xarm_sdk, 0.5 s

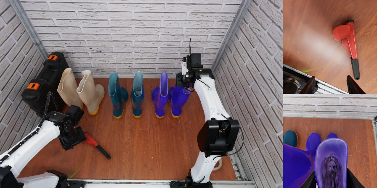R 482 -287 255, 61 3 -79, 4 -100 0, 47. L 184 252 114, 3 2 -100, 56 -83 -1, 51. Camera -114 -58 892, 62 -1 -78, 0 -100 1
right.set_servo_cartesian([482.5, -287.0, 255.4, -179.8, -37.5, 2.3])
right.set_gripper_position(428)
left.set_servo_cartesian([184.2, 252.3, 113.6, -179.7, -2.1, 34.4])
left.set_gripper_position(465)

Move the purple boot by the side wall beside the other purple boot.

right.set_servo_cartesian([481.6, -280.3, 248.2, -180.4, -38.3, 3.6])
right.set_gripper_position(37)
left.set_servo_cartesian([184.4, 252.2, 113.7, -179.7, -2.1, 34.4])
left.set_gripper_position(467)
